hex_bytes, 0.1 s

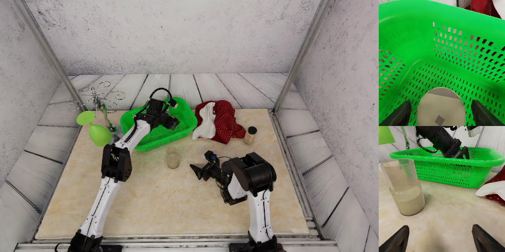R 36 846 485, -71 16 68, 69 3 72, 82. L -100 841 745, 46 66 59, 78 1 -62, 72. Camera 898, -1 77 64, 100 1 0

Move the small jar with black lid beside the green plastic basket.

8028977967D47FF8082367F28028078008008003B6
